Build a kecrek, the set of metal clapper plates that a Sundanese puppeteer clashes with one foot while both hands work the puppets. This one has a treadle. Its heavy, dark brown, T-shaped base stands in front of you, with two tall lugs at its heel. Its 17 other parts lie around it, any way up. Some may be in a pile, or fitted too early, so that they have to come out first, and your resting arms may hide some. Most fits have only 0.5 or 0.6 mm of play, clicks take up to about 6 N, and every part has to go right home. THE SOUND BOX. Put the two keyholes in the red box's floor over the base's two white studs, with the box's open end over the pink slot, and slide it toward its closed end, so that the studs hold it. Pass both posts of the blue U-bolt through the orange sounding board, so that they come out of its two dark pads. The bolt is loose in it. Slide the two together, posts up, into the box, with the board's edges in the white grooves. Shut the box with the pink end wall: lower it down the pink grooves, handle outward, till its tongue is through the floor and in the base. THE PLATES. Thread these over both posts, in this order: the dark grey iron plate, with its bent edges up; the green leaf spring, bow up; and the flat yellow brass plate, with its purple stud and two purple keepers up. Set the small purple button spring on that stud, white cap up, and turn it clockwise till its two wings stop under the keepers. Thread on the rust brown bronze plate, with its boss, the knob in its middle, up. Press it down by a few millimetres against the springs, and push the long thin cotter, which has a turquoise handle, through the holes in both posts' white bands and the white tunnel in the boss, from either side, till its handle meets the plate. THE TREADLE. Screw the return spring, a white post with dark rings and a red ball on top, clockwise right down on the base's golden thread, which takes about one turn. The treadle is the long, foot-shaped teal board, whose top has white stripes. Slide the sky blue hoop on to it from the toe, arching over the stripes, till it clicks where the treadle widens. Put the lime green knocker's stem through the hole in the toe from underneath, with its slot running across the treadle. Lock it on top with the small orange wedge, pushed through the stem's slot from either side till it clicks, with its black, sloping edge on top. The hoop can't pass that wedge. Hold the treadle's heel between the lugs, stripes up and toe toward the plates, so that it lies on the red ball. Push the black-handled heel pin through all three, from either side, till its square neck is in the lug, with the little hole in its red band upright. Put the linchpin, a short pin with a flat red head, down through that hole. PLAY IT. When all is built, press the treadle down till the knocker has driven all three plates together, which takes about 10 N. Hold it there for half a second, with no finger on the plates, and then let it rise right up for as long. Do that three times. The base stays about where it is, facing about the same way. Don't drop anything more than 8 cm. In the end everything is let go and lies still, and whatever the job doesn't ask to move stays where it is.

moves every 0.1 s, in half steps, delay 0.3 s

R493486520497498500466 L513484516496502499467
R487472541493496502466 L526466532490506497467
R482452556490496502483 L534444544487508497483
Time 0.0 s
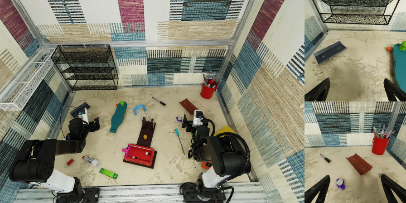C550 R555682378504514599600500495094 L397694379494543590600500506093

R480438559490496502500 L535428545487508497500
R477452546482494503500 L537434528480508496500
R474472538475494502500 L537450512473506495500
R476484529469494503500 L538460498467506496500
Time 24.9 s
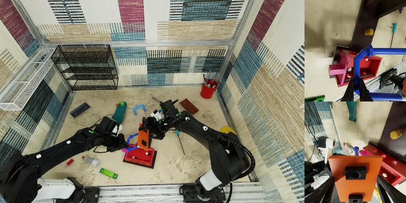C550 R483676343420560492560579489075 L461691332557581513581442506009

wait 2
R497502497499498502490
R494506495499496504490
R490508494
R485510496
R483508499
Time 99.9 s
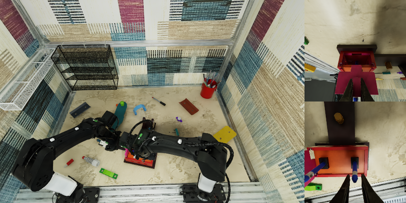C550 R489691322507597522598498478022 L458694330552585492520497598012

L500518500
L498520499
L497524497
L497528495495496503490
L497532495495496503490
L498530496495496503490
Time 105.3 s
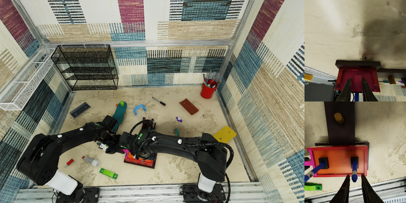C550 R489691322507597522598498478022 L455702331551586493517498598019

L479436535529538477500
L487448544535538477500
L488462558541538479540
L489470566545538480540
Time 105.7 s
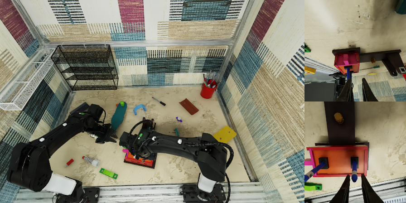C550 R489691322507597522598498478022 L446686340557582502522483596019

L484474575550536484540
L482474584554534488533
L478478589556534492522
L476482594558532496506
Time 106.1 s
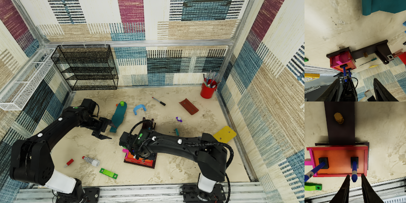C550 R489691322507597522598498478022 L442682348563577507534465587063

L472488596560532500500
L468492598560530503500
L480490574547524503500
L476492576547522506500
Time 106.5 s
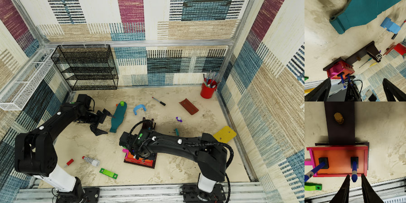C550 R489691322507597522598498478022 L437682360566574515544446572090

L472494581548524508500
L475494573542520506500
L469498578544518510500
L470500571542518512500
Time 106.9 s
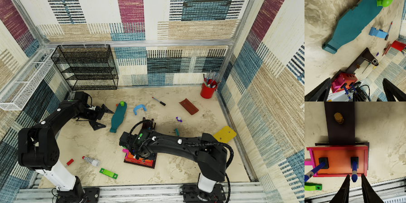C550 R489691322507597522598498478022 L432683370565572523553435555090

L467500574541516513500
L473496561534512510500
L475496555531510510500
L479494550528510510500
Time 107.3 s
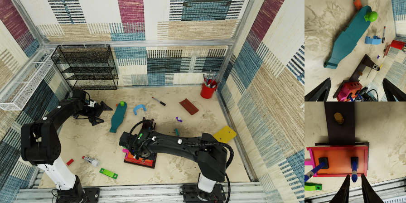C550 R489691322507597522598498478022 L428685378564571529559430540090

L478496552527510512500
L477498549524508509500
L478496545522506508500
L481496541520506507500
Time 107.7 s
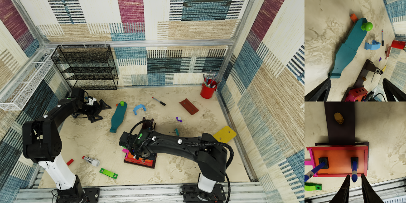C550 R489691322507597522598498478022 L425686383563570533563429532090

L482494540519506508500
L484494541519506508500
L484494538519506508500
L485494534516504506500
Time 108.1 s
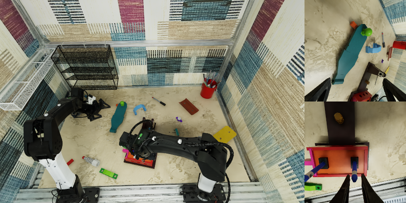C550 R489691322507597522598498478022 L423687386561570536566430525090

L488492529515502504500
L491492526513502503500
L492492525512502502500
L494492523512502502500
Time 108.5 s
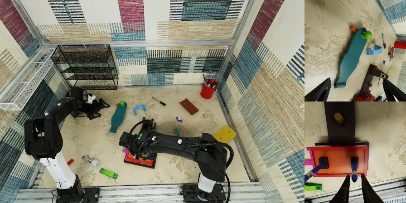C550 R489691322507597522598498478022 L421688388560571537568430522090

L494492523512502502500
L493492520510502501500
L496494515507502501500
L498496509
